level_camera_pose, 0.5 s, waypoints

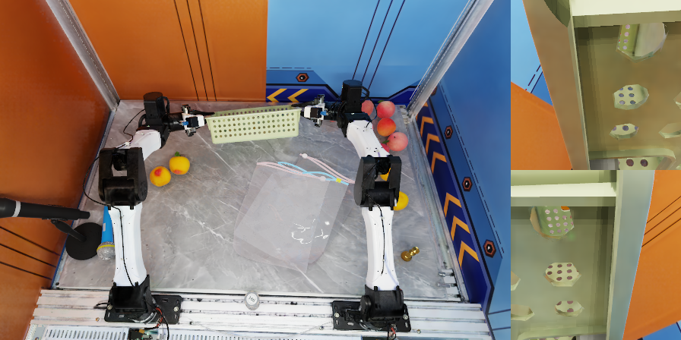R 125 786 703, -97 13 22, 6 -73 69, 15. L -156 803 686, 94 14 30, 11 72 -69, 14. Camera 933, -1 86 51, 100 1 0
R531697426403513522506427569015 L461701421594514530511572431014

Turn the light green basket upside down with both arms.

R531696425403512519514466593011 L461696422595513527521533408012
